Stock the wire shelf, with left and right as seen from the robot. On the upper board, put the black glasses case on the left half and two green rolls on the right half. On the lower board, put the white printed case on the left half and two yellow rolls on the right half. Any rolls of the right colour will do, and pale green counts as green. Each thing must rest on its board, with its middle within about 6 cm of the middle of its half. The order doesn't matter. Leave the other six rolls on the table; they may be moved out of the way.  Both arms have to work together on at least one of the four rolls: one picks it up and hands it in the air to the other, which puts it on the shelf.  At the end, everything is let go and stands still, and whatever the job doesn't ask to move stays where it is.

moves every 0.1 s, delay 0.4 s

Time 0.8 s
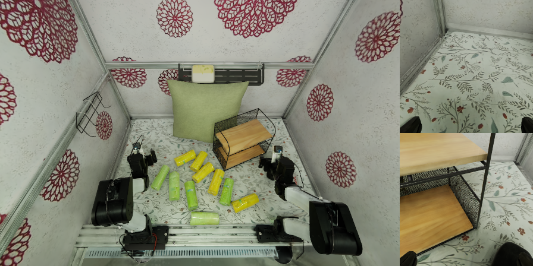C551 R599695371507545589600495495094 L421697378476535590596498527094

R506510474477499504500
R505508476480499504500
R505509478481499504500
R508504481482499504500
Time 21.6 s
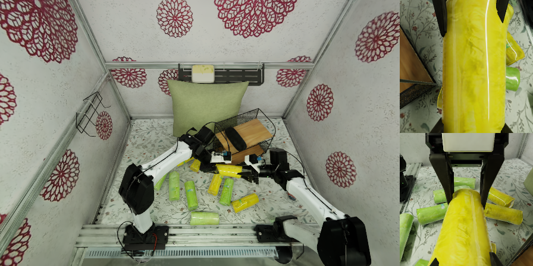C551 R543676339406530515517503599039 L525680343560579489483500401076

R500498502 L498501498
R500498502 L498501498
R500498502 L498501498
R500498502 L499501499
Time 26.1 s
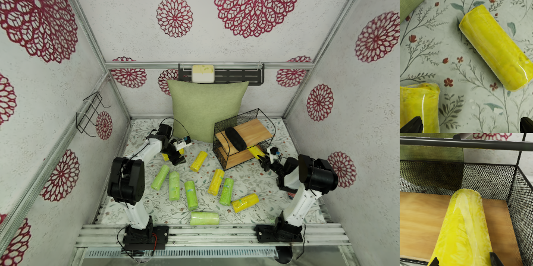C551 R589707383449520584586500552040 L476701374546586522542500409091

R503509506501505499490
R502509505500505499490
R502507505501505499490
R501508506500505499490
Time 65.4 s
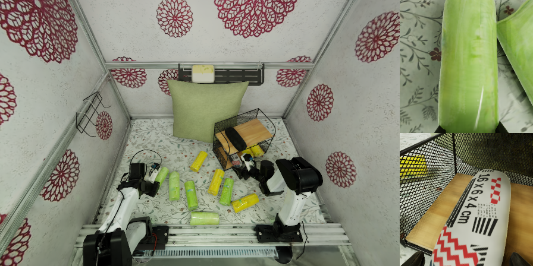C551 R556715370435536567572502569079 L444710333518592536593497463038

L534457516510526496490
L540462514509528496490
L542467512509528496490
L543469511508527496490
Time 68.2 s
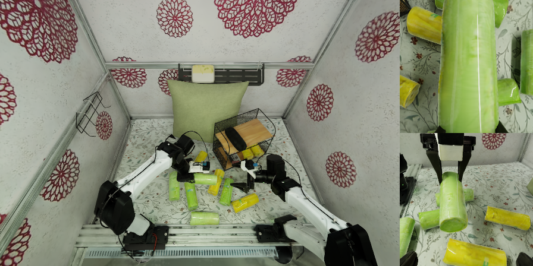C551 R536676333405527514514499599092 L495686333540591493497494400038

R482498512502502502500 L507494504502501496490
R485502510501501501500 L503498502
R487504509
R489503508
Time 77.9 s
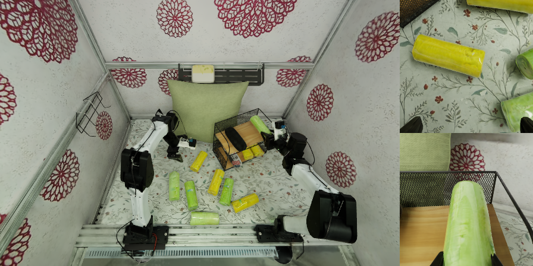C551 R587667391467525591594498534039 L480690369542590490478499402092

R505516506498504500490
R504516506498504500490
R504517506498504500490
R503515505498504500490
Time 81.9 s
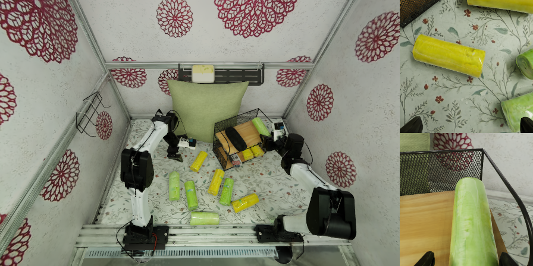C551 R590669389475533591597500526061 L480690369542590490478499402092

R480496467490504497500
R478499468490506498500
R477500470491506498500
R478501472493506499500
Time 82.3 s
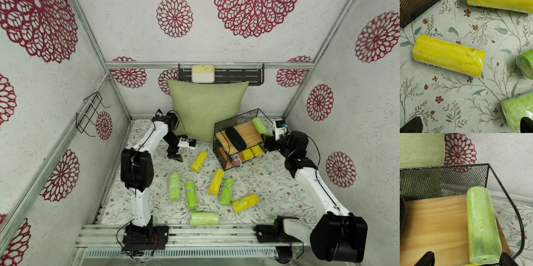C551 R584660380477539589597498526061 L480690369542590490478499402092

R480502473494507499500
R480504475494507499500
R479507475494507500500
R479508476494508500500
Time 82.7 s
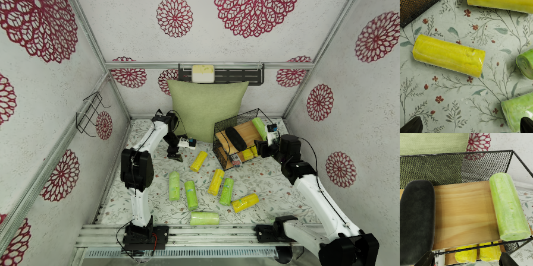C551 R573660370478547585596497526061 L480690369542590490478499402092

R479507477495508500500
R479508478495508500509
R479508480496508500509
R478509482495508501505
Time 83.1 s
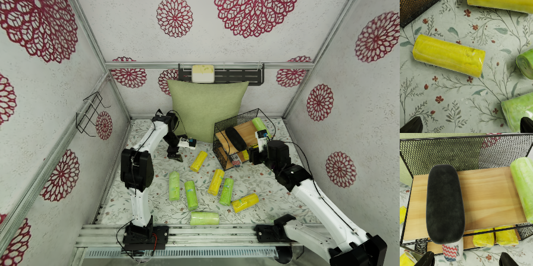C551 R562664361479554582596497527061 L480690369542590490478499402092

R476511483495507501508
R476511483495507501508
R475511484496507501500
R474511484496507501508
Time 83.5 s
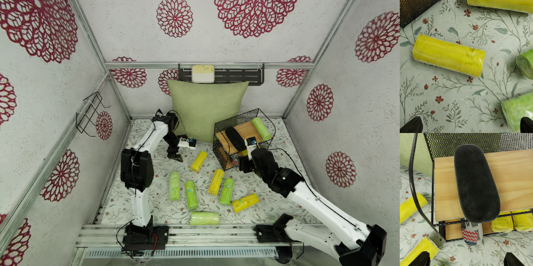C551 R551668353480560578596498527070 L480690369542590490478499402092

R474511484496507501508
R474511484496507500500
R474511484495507500508
R473512484495506500508
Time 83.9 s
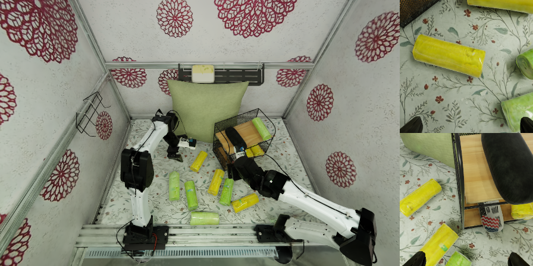C551 R541674346481565573596498526081 L480690369542590490478499402092

R474512484495506500500
R473513482495506500500
R473514482495505500500
R473514483496505499500
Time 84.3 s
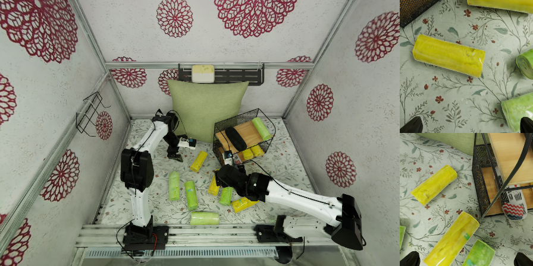C551 R529680339483571569597499525092 L480690369542590490478499402092

R474515483496505499500
R472516483495505499500
R473516483495505499500
R474519483495504498500
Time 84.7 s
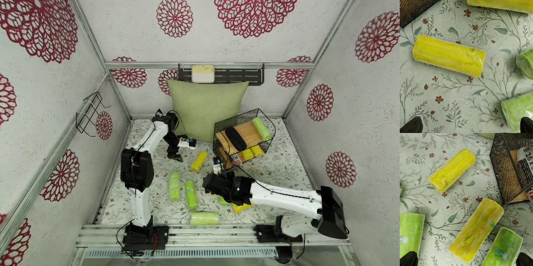C551 R518685332483575564597501525092 L480690369542590490478499402092

R476521483494503498500
R479521484494503498500
R485517487495503498500
R489515490496502498500
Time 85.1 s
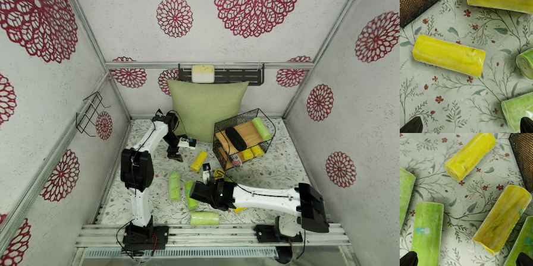C551 R507691326485578560597501523092 L480690369542590490478499402092

R492513491497502498500
R494513493497502498500
R495512494497501498500
R496510495498501497500
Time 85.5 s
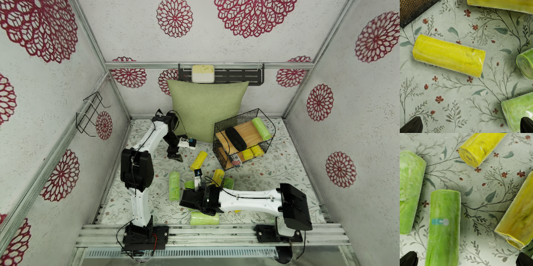C551 R500697321486581556598502522092 L480690369542590490478499402092

R496509496498501498500
R495509495
R497509495498500497500
R496508496
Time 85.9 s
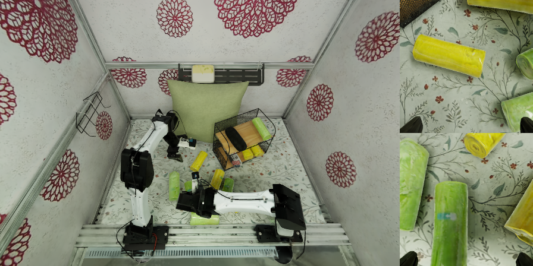C551 R498700320487583555598502521092 L480690369542590490478499402092

R498506497
R500505498
R501503499
R501503499
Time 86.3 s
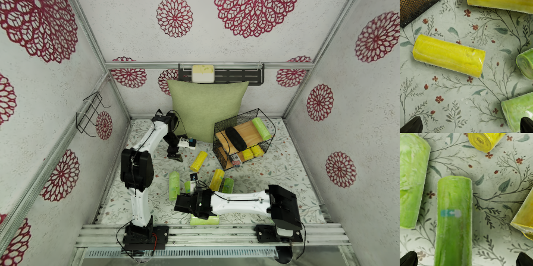C551 R496702318487584553598501521092 L480690369542590490478499402092

R501503499
R502503499
R502503500
R503502500
hold
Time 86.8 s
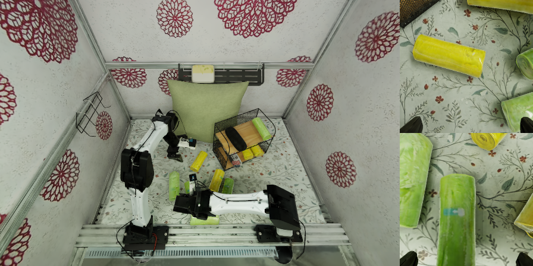C551 R496702318487584553598502521092 L480690369542590490478499402092

hold
hold
hold
hold
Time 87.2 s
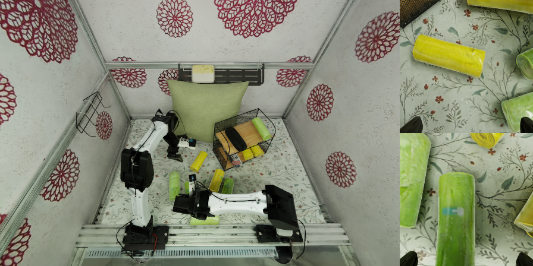C551 R496703318489584553598500521092 L480690369542590490478499402092

R494506496499501501500
R488513491497501502500
R487522489497501501500
R489525489497500501500
R492523492497500502500
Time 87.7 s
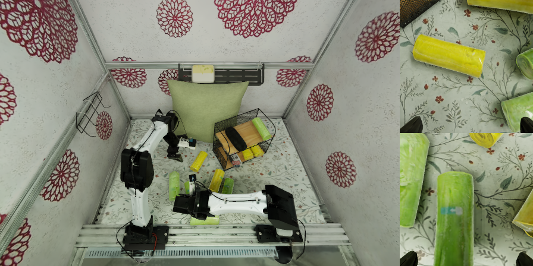C551 R496703318489584553598500520092 L480690369542590490478499402092

R494514496498500503500
R498513498
R501515498499500500500
R504518498
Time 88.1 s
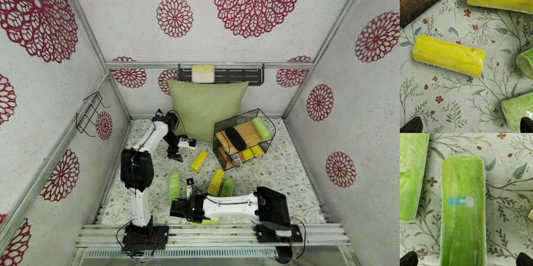C551 R493710315490586550598499520092 L480690369542590490478499402092

R504518498499500498500
R505517498
R504516498
R505516497499500498500
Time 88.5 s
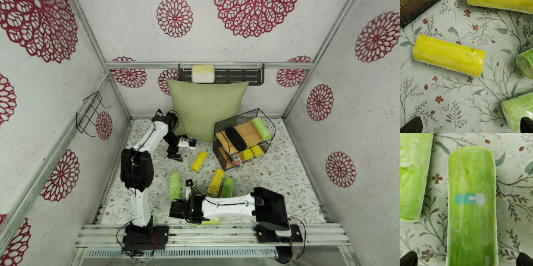C551 R492713314488586549598502520092 L480690369542590490478499402092

R504514498
R504511498499500498486
R504508499499500499486
R504506499499500499492
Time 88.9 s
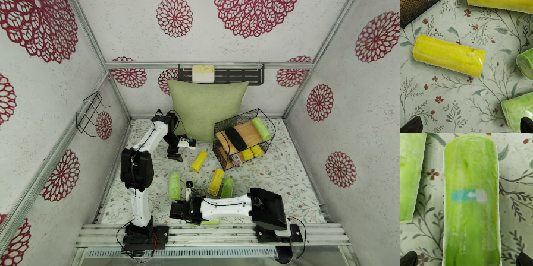C551 R492716314489587549598501520092 L480690369542590490478499402092

R504505499
R504505499
R504505500
R503504500500500499488
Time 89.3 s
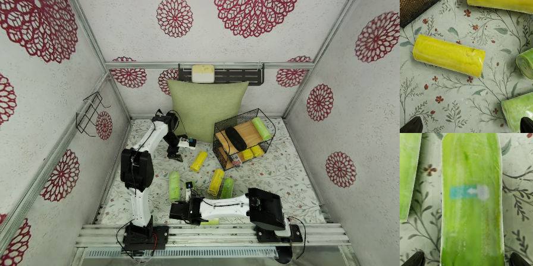C551 R492717314490587548598500520079 L480690369542590490478499402092

R502502500500500500488
R501501500500500500493
hold
hold
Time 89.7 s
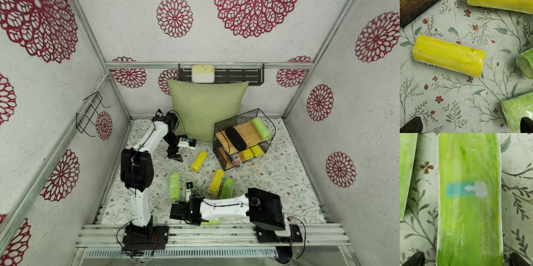C551 R493718313491587548598500520073 L480690369542590490478499402092

hold
R499499500500500500460
R499499500500500500460
R499499500500500500460
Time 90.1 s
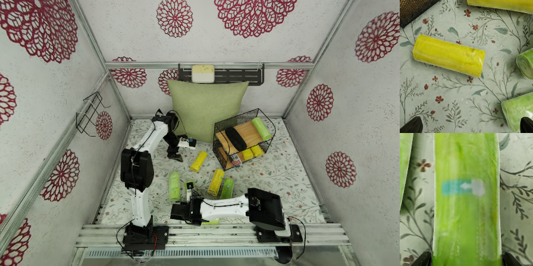C551 R493719313491587548598500520066 L480690369542590490478499402092

R499499500501500500460
R499499500501500500460
R499499500500500500460
hold
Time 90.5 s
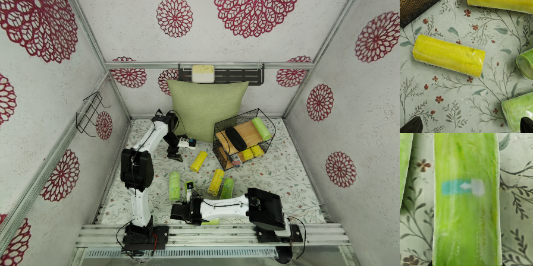C551 R493719313491587548598500520042 L480690369542590490478499402092

hold
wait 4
R502488500500500499490
R505477500500500498490
R511461503
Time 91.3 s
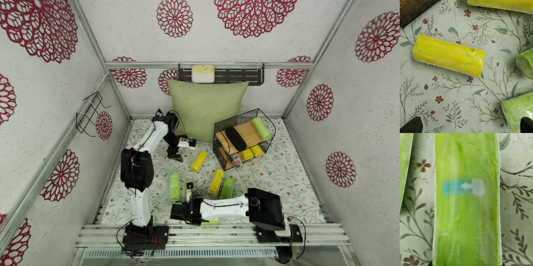C551 R493719313491587548598499520042 L480690369542590490478499402092

R516449505502500500490
R527437509503500501490
R534430513504500503490
R545432517504501503490
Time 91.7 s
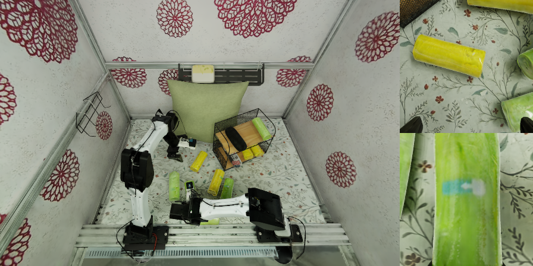C551 R494716313493588547598497520042 L480690369542590490478499402092

R555441518505501501490
R563451515505501498490
R565455512505500496490
R564455511506500497490
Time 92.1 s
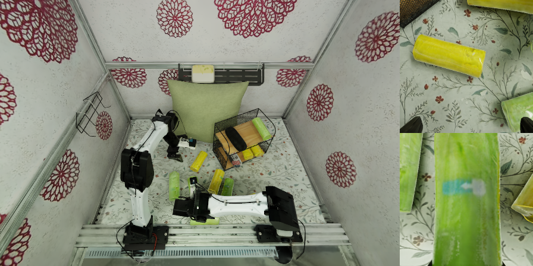C551 R500698315489587548598501519042 L480690369542590490478499402092

R564455512506500497490
R563456514506499497490
R562458516506499496490
R560460520506498496490
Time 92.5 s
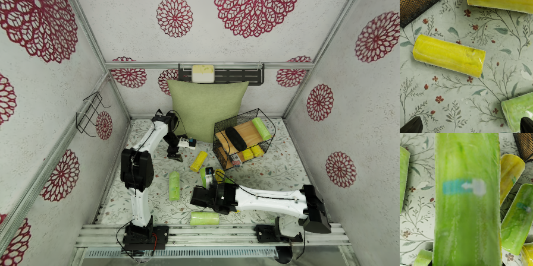C551 R517683318489586550598502517042 L480690369542590490478499402092

R557461523506497497490
R553461529505497498490
R547460533504495500490
R537466533503494501490
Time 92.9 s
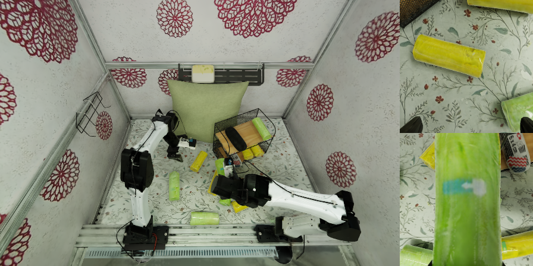C551 R535669322489584553599502516042 L480690369542590490478499402092

R528474531502492501490
R520479529502490501490
R516481532502490502490
R513482537503491503490
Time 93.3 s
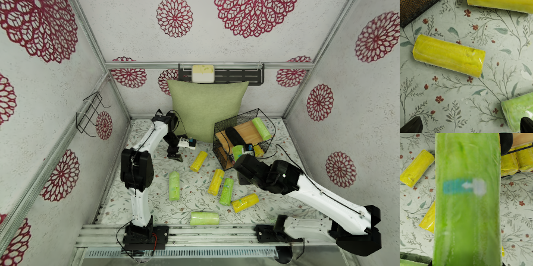C551 R552658334493582556599501511042 L480690369542590490478499402092

R511484540504492503490
R503487529505492503490
R501488531505492504490
R503488535505493504490
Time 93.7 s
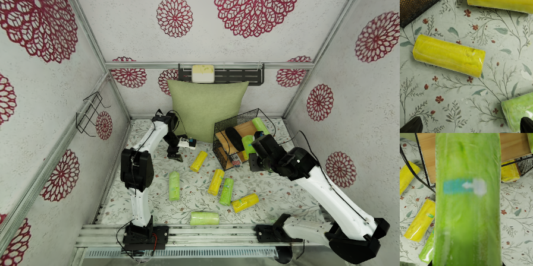C551 R562655344494584554599500511042 L480690369542590490478499402092

R508488545505495504490
R504488535506495504490
R502492534506494504490
R503494536506494503490
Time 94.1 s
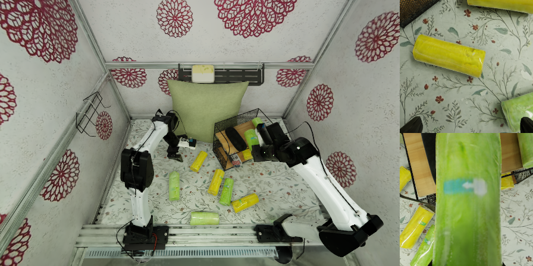C551 R566655353492586551599501514042 L480690369542590490478499402092

R505496545506495503490
R503495537506496503490
R501499536506496503490
R500501536506496503490
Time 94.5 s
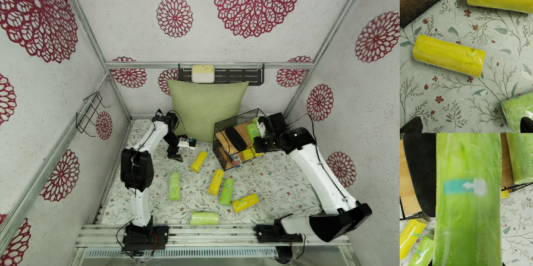C551 R569656363491587549599502515042 L480690369542590490478499402092

R501505543506496503490
R502512541506497502490
R500514534507497502490
R498510527508497503490
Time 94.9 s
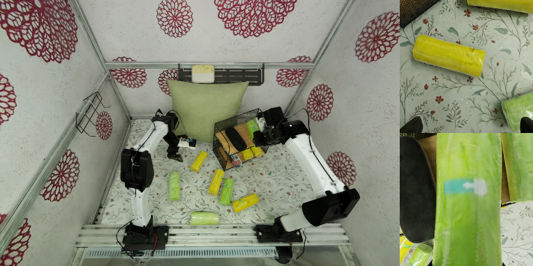C551 R572661372492588546599502515042 L480690369542590490478499402092

R498508522507498503490
R498504518506498503490
R498505515505498502490
R499505511505498502490
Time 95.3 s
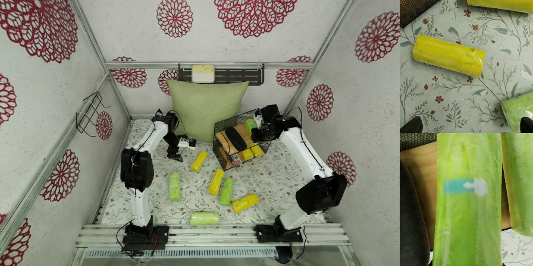C551 R573668381492589545599501515042 L480690369542590490478499402092

R500507510504498502490
R500507509504498502490
R500505510504498502490
R500505509504498502490
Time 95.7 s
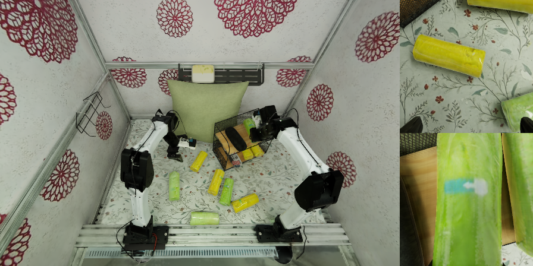C551 R573671384492588546599501515042 L480690369542590490478499402092

R499505509504498502490
R500504508504498502490
R500501508504499502490
R500499507504499502490
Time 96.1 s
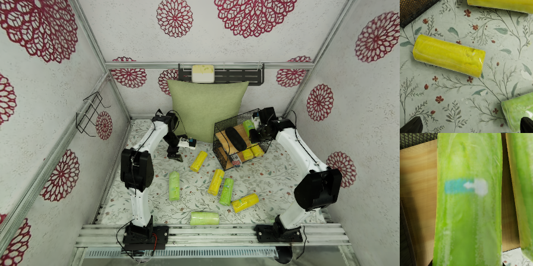C551 R573674385492589545599501515042 L480690369542590490478499402092

R500499507504499502490
R500499506503499502490
R500499506503499502490
R500498505503499502490
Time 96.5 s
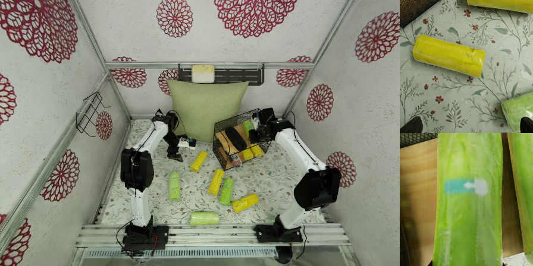C551 R573676385492589545599501515042 L480690369542590490478499402092

R499498503502498501490
R498498502
R499498501
R499498500
